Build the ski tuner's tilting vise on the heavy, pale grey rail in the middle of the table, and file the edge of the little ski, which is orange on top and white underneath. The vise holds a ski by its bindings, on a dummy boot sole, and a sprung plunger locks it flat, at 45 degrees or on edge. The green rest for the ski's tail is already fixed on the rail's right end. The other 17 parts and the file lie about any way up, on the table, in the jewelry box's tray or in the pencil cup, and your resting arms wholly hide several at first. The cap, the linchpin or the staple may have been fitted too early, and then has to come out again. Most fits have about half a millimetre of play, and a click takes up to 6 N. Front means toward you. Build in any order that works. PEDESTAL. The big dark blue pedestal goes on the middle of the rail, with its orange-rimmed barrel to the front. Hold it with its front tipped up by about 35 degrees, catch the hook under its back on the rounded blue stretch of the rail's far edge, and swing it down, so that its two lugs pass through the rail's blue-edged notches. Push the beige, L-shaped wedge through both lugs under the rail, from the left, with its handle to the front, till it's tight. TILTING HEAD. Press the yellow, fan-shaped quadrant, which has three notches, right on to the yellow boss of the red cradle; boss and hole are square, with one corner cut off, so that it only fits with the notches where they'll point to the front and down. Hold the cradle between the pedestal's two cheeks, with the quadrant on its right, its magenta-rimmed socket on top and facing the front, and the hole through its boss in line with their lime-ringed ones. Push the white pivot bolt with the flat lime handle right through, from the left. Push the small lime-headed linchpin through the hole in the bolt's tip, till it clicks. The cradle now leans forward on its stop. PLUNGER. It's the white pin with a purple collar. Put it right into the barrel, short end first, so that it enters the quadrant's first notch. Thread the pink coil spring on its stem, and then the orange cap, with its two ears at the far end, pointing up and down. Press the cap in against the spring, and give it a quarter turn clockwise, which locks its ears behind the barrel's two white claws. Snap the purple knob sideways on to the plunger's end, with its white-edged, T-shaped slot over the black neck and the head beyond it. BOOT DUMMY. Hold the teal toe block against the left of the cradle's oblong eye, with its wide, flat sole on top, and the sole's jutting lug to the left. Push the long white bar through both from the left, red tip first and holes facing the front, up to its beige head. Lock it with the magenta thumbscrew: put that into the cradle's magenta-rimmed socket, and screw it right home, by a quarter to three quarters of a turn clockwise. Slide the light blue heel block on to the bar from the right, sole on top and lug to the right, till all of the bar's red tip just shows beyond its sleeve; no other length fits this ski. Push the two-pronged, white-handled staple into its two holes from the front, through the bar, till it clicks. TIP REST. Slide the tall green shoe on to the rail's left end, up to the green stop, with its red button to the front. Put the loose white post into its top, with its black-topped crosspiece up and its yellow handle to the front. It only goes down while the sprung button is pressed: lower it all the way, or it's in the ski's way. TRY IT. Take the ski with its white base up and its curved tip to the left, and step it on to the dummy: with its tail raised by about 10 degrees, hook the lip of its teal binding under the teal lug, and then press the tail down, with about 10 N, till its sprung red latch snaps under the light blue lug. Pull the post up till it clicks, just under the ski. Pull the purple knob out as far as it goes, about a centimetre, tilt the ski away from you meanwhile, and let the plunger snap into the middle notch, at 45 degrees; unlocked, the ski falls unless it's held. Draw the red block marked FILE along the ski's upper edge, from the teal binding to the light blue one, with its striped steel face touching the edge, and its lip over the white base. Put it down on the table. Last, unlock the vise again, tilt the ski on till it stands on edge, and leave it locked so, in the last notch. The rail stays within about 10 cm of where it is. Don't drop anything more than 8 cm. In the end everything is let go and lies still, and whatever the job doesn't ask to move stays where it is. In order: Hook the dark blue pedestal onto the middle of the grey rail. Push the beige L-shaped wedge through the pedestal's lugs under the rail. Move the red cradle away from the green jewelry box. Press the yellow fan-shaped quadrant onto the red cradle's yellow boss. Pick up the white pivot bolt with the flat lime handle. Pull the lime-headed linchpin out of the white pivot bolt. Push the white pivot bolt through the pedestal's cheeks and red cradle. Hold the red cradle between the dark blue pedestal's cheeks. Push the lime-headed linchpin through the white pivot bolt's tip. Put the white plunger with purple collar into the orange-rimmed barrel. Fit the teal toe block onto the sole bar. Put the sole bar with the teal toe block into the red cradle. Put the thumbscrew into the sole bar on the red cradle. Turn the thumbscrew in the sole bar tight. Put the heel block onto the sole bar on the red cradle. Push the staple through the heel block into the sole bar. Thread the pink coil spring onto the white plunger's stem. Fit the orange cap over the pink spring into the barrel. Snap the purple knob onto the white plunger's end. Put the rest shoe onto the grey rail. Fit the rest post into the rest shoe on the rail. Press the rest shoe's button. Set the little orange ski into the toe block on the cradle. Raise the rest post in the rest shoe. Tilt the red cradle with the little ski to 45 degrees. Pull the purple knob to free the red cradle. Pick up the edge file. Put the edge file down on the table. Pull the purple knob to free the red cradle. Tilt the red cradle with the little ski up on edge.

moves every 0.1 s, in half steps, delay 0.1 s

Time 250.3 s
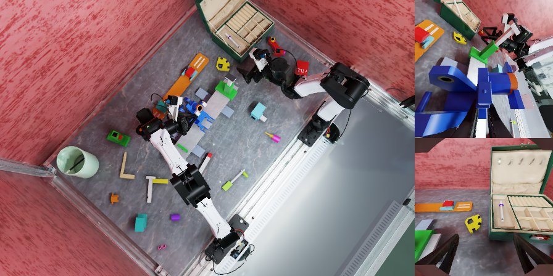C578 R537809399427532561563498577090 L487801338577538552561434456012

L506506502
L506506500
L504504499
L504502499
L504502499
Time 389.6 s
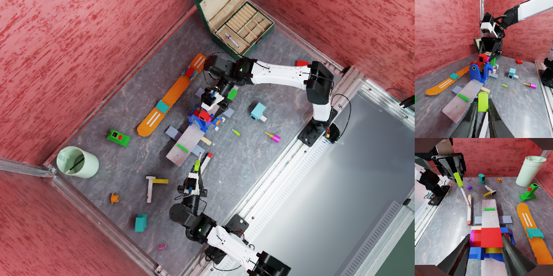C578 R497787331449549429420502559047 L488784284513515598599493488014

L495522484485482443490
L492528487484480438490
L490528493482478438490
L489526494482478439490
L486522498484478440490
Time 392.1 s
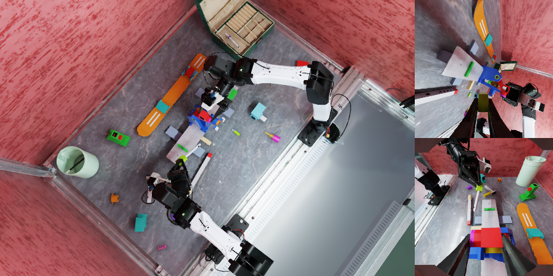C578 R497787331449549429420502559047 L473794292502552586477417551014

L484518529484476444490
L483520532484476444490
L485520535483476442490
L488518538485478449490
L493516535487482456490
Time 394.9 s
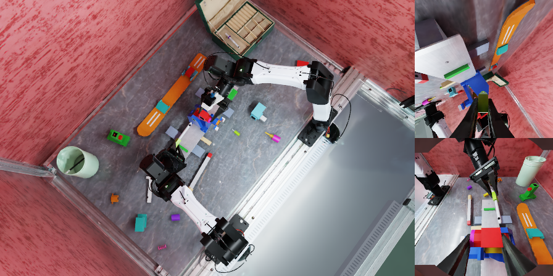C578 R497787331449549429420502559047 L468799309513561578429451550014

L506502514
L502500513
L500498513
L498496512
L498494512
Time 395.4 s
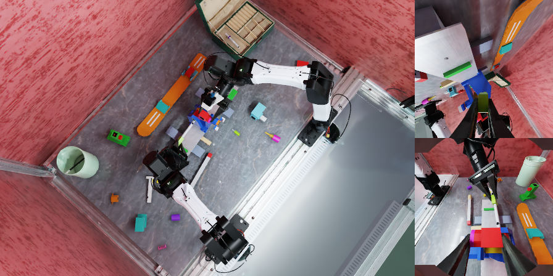C578 R497787331449549429420502559047 L471799310514562578428452551014

L498494512
L500494513505500504490
L501494515505502504490
L505492516505502504490
L505492516506504502490
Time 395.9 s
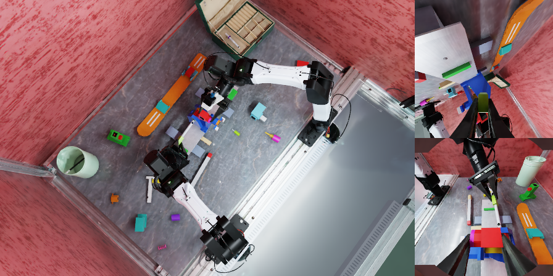C578 R497787331449549429420502559047 L470800311512563577427453550014

L505492516508504502490
L506490514508504502490
L506490514508504502490
L506490514508504502490
L506490514508506502490
L506490514508506502490
L506492514508506502490
L503490509508504502490
L499488504508504502490
L503488505511504506490
L506488506513506511490
L506490506514506509490
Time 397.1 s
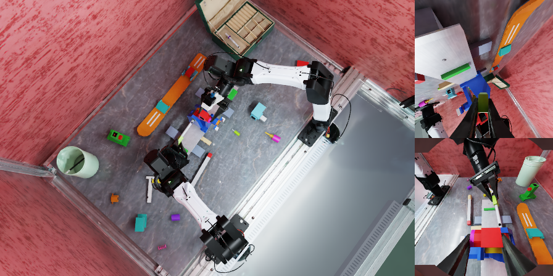C578 R497787331449549429420502559047 L470800311511562577428452549014

L507490504511506506490
L508490502504504499490
L504492501500504494490
L503494503499504491490
L501494504497504489490
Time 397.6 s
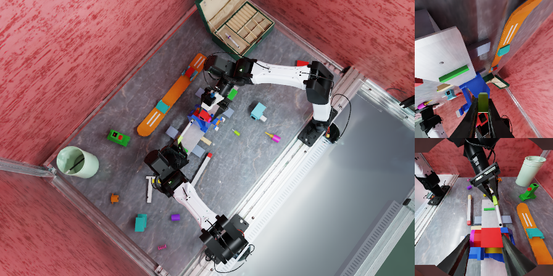C578 R497787331449549429420502559047 L469801311511563577428452549014

L505494504500504494490
L509492505505506497490
L510488503509506505490
L510484501514506509490
L512482502513506511490
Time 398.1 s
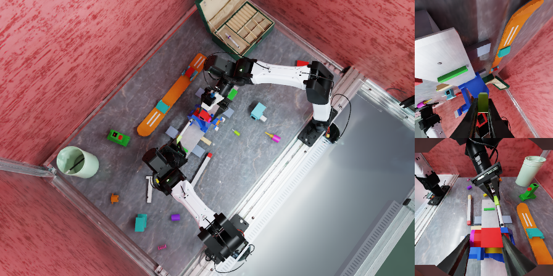C578 R497787331449549429420502559047 L468801312511563577427452549014

L513478500513506511490
L513478498508506502490
L512476495503504497490
L514478494501504492490
L514480494497504489490
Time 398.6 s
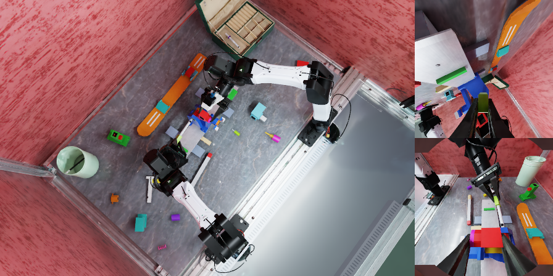C578 R497787331449549429420502559047 L469801312510562578428451549014

L517486499502506494490
L517490506506506500490
L517494506508506501490
L517494506508506501490
L517494506506506500490
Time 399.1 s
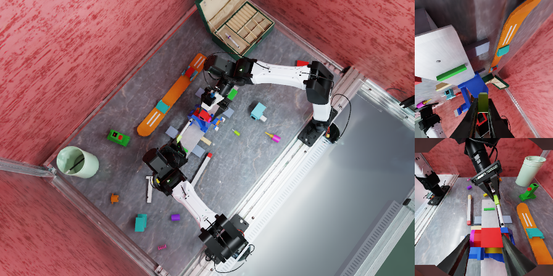C578 R497787331449549429420502559047 L469800312510563577427452549014

L518492504506506500490
L518492504506506500490
L518492504506506500490
L518492504506506500490
L518492504506506500490
L518492504506506500490
L518492504504506499490
L510494501503504499490
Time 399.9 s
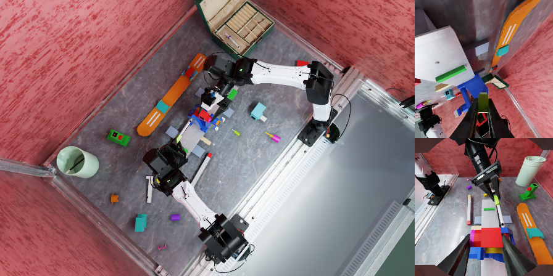C578 R497787331449549429420502559047 L468800312510562578428451549014

L505496497503502499490
L499498496500500500490
L496500494
L494500494498498499490
L491500489
L486500485
L487500483
L488500486
L490500486
L490502486
L490502486
L490502486
L492502487
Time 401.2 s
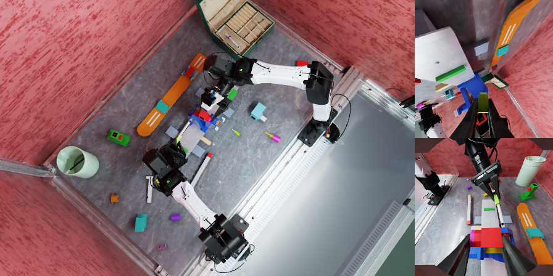C578 R497787331449549429420502559047 L468800311510562578427451548014

L497502491
L499500496
hold
hold
hold
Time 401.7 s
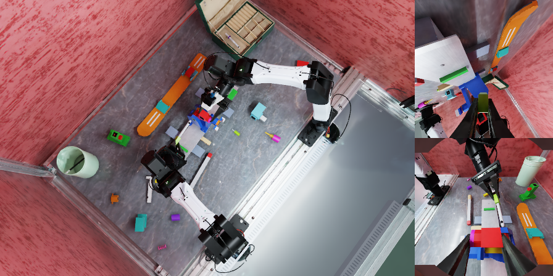C578 R497787331449549429420502559047 L467800310510563577427452549014

hold
L502496494504504501490
L505492491508508502490
L507492492508508501490
L510494495506506500490
L511496497504506501490
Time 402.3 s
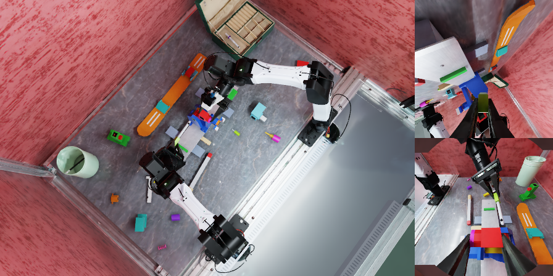C578 R497787331449549429420502559047 L467799310512561578428451549014

L509498497
L508500496
L508500496
L508500496
L506502496
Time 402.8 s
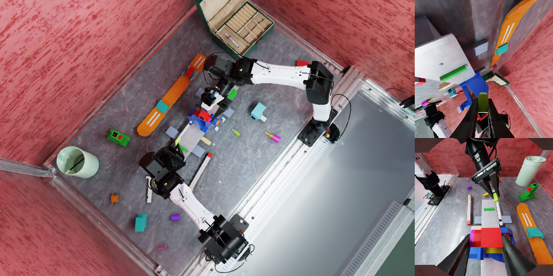C578 R497787331449549429420502559047 L468799310513560579430450550014

L503502499
hold
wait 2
L504502506
L510502509
L510502509
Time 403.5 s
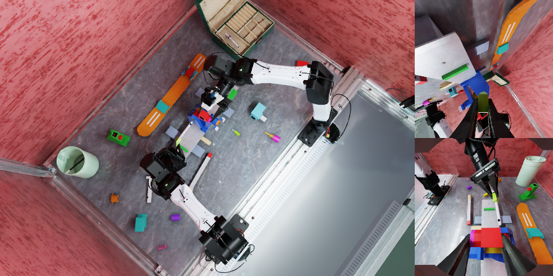C578 R497787331449549429420502559047 L468799309513560579430450550014

L507500511
L505498512
L503498511
L503498511
L503500511
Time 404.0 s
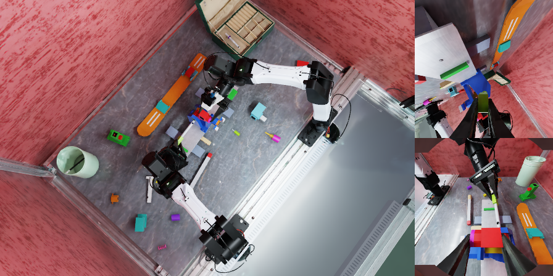C578 R497787331449549429420502559047 L470799311515559579430449551014

L501500511
L502500513
L505500512
L503500509
L502502507
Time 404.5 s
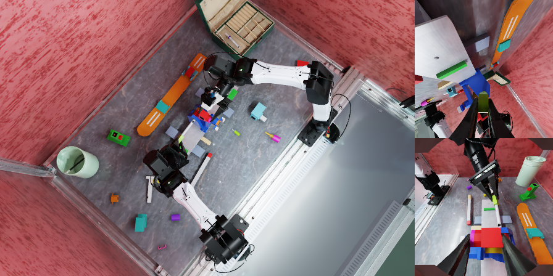C578 R497787331449549429420502559047 L470799312513560579430449550014

L502502507
L503502505
L503502505
L501502504
hold
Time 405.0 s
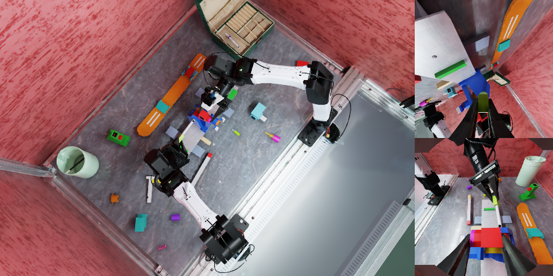C578 R497787331449549429420502559047 L471799313513560579430449550014

hold
hold
L503502505
L505502510
L505502510
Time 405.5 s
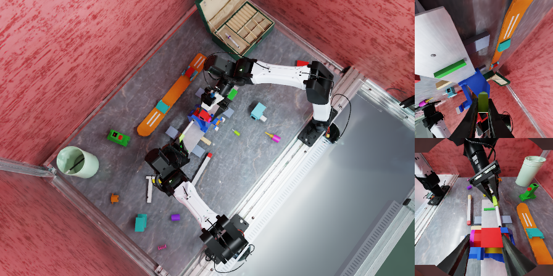C578 R497787331449549429420502559047 L471799313513560579430449550014

L507502511
L506502513
L506502513
L508502515
L511502518
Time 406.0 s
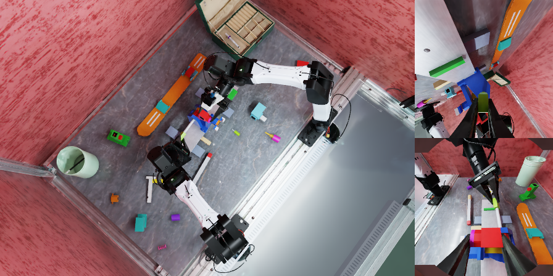C578 R497787331449549429420502559047 L472799315512560579429449549014

L510502520
L510502520
L511502518
L509502518
L510504520
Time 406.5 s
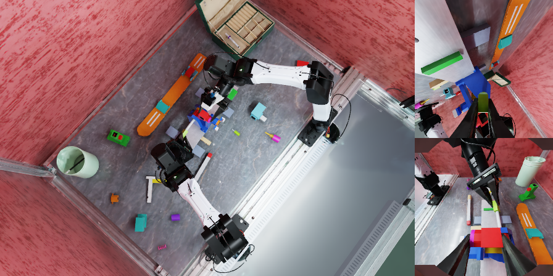C578 R497787331449549429420502559047 L474799317511560579430449549013

L510504520
L510504520
L510502522
L512502523
L510502520
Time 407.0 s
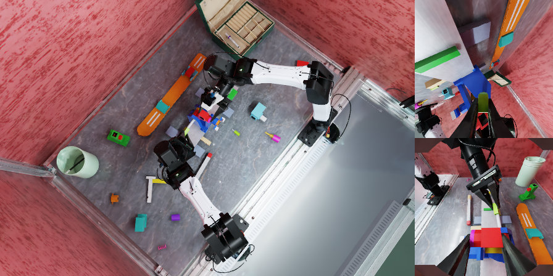C578 R497787331449549429420502559047 L476799320511560579430449549013

L510502520
L510504520
L512504523
L512502523
L513502525
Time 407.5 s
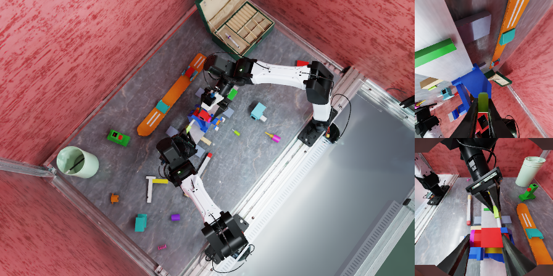C578 R497787331449549429420501559047 L477799321511560579430448549013

L513502525
L516502528
L519502533
L500500500500500500490
hold
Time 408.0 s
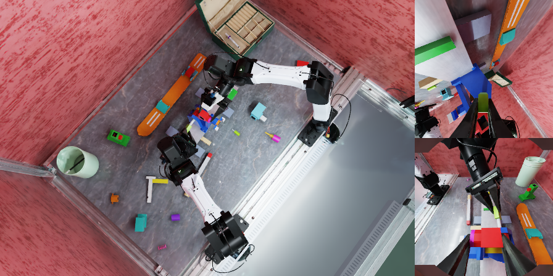C578 R497787331449549429419501559047 L478799322510561578430449549014

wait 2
L504502506499502497490
L505502510497502495490
L508502513501502496490
L512504516
L512504521505502497490
L515504526507504498490
L518504529505506497490
L519502533504506495490
L522502536501506496490
L525502540501504496490
L528502543
